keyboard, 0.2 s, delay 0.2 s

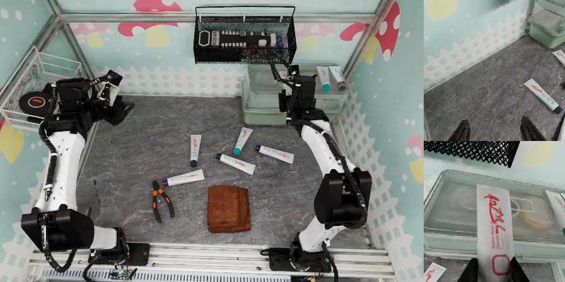R 281 684 671, 7 45 89, 98 -19 2, 29. L -281 627 572, 40 52 76, 84 14 -53, 43. Camera 970, 0 83 56, 100 0 0

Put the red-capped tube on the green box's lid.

R> d20 f3 w15 k1 e1 x11 L> d15 f12 s1 k1 e4 j1 z9
